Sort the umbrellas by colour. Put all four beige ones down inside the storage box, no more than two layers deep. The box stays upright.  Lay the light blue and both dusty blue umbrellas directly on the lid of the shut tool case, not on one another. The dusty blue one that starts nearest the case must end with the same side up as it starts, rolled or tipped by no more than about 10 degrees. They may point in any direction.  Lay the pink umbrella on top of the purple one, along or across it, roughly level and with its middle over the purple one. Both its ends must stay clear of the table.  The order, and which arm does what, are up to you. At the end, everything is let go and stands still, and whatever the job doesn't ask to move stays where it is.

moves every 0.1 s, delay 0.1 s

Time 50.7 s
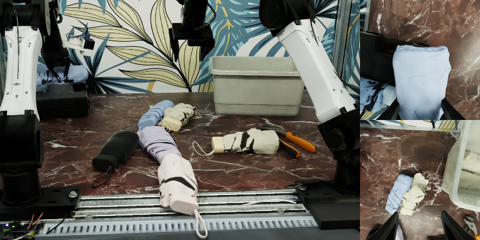C520 R505562531491589545599504511069 L414578538509597523541517410048

R498533499501528499500 L495506505502519497490
R503534500500525497500 L499516504499515496490
R506531502500521497500 L503516503499511496490
R507523503501517496500 L506508504500508495490
R507513503503513497500 L507500505501505495490
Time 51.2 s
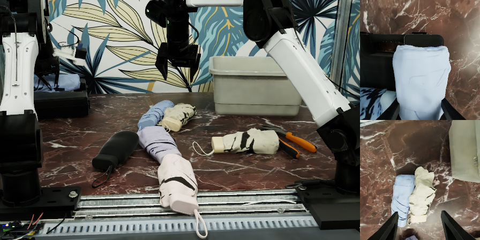C520 R499576529502591542599506484069 L409585538512598518526514405048

R507507503503511497500 L507498506502504495490
R508506503503509496500 L507498504502503496490
R508507504503507496500 L507497503501503496490
R509507503503506495500 L507497503501503496490
R509505503503505495500 L507498503501502496490
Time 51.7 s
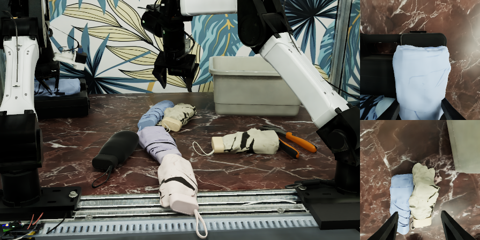C520 R498581528505591540596506474069 L409588539513598516524513404048

R508506503503505495500 L507498503501502496490
R508509503502505494500 L507499502501502496490
R508506504502504494500 L507498502501502496490
R509501504503503495500 L507498503501502496490
R510495504504503495500 L507498503501502496490
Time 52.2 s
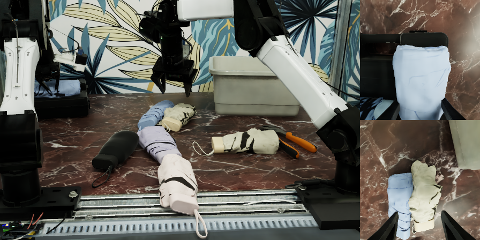C520 R497585528506592539596506471069 L409589539513598516524512404048

R511493503504502495500 L507498502501502496490
R511494503504502495500 L507498502501502496490
R511494503504502495500 L507498502501502496490
R510494502503502495500 L507498502501502496490
R508494501502501496500 L506498502501502496490
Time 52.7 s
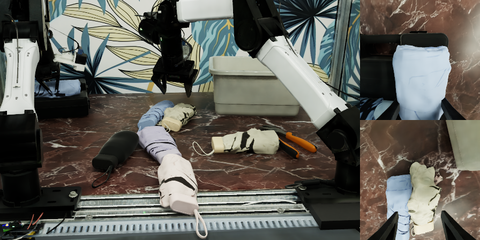C520 R498585529508591540595505470069 L409589539514598516524512404048

R505494501 L505498501501501497490
R502494500 L504498501
R501495500 L503499500
R500495500
R499495500
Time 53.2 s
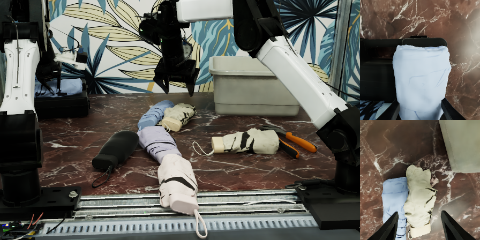C520 R500585529512590541595502469069 L410589540517597516523512403048

R499495500
R499495500
R499495500
R498496501
R498497500
